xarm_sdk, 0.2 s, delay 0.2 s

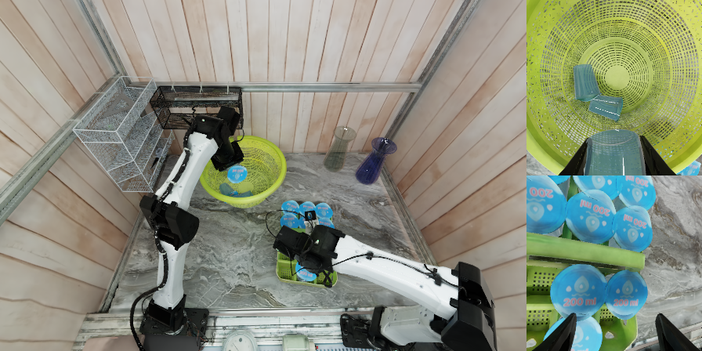R 199 -131 145, 45 -28 -85, 3 -95 33, 71. L 458 172 235, 34 -5 -94, 45 -87 21, 42. Camera -51 28 799, 63 4 -77, 6 -100 0
right.set_servo_cartesian([198.6, -131.2, 145.2, 159.0, -25.0, 10.8])
right.set_gripper_position(647)
left.set_servo_cartesian([457.7, 171.8, 234.7, 167.3, -15.8, 31.1])
left.set_gripper_position(383)

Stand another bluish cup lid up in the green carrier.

right.set_servo_cartesian([207.5, -125.2, 172.6, 149.7, -25.6, 25.3])
right.set_gripper_position(649)
left.set_servo_cartesian([430.8, 174.0, 294.2, 157.5, -14.9, 27.9])
left.set_gripper_position(0)
